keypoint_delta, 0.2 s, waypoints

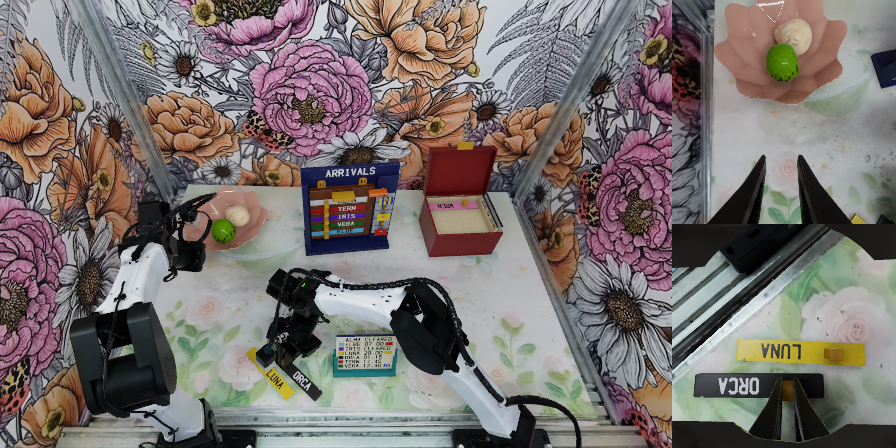R -101 865 316, -36 84 -41, -75 0 66, 11. L -327 744 522, 5 85 53, 99 1 -10, 29. Camera 887, 1 76 65, 100 -2 0

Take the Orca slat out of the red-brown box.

R500501500494501510511502495 L500500500504500500495500501
